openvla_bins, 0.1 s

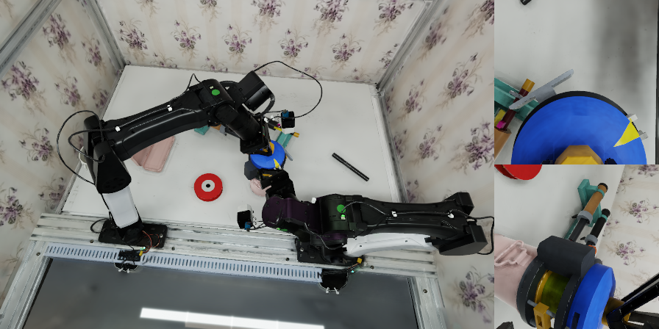R 50 52 685, -41 -43 80, -26 -79 -55, 76. L 57 -47 732, 55 43 72, 3 85 -53, 30. Camera 839, 2 -50 -87

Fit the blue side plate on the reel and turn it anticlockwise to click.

119 131 134 136 124 129 232 128 128 128 128 128 128 54
